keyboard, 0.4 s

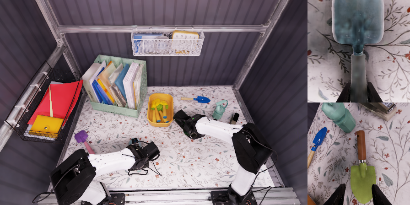R 257 796 460, 50 72 48, 30 38 -88, 40. L -90 860 287, -12 95 30, 97 5 22, 23. Camera 883, 0 78 63, 100 1 0

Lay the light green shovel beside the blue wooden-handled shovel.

R> a1 w1 L> d12 r34 w10 i2 l3 x23
